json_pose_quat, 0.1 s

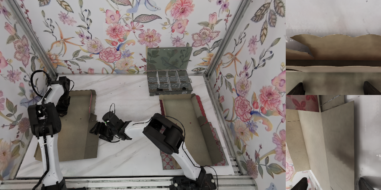R 295 174 38, 16 79 -59, -13 -57 -81, 69. L 487 400 19, 0 37 -93, 100 0 1, 80. Camera -108 -28 900, 60 -8 -79, -11 -99 2
{"right": {"position": [0.295, 0.174, 0.038], "rotation": [0.453, -0.886, 0.094, -0.044], "gripper": 0.069}, "left": {"position": [0.487, 0.400, 0.019], "rotation": [0.131, -0.693, -0.696, -0.134], "gripper": 0.080}}

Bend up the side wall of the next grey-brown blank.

{"right": {"position": [0.296, 0.180, 0.059], "rotation": [0.469, -0.877, 0.085, -0.052], "gripper": 0.070}, "left": {"position": [0.487, 0.399, 0.011], "rotation": [0.124, -0.695, -0.697, -0.121]}}
